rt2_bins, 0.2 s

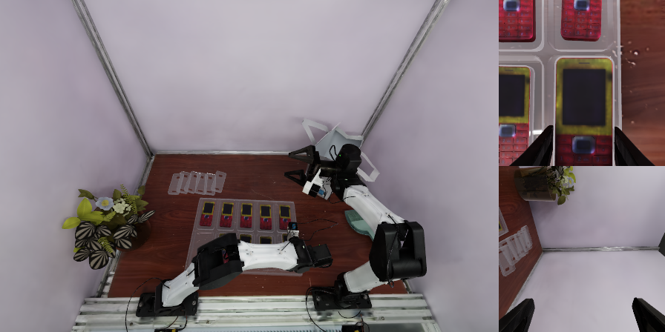R 350 -120 342, 11 99 -1, 2 1 100, 94. L 154 -137 53, 47 -8 -88, -9 -100 4, 55. Camera -127 56 903, 65 -5 -76, -4 -100 3

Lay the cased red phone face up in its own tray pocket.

0 127 128 129 128 128 128 1 128 128 119 132 129 128 214
